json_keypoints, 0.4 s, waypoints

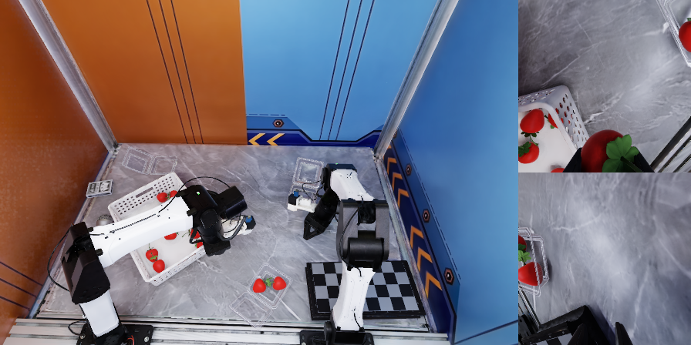R 300 -243 79, -31 38 -87, 74 -47 -47, 22. L 220 29 145, 6 -3 -100, -91 -40 -5, 34. Camera -141 -108 920, 64 3 -77, 3 -100 -1
{"right": {"points": [336.4, -289.2, 183.5, 283.8, -233.4, 88.8, 315.3, -253.5, 68.9]}, "left": {"points": [212.3, 32.6, 264.4, 195.3, 18.3, 143.4, 244.9, 40.3, 146.0]}}

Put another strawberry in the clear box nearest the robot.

{"right": {"points": [336.5, -289.3, 183.7, 284.0, -233.6, 88.9, 315.6, -253.7, 69.0]}, "left": {"points": [168.5, -88.0, 262.8, 158.2, -101.4, 141.6, 204.6, -91.8, 146.0]}}
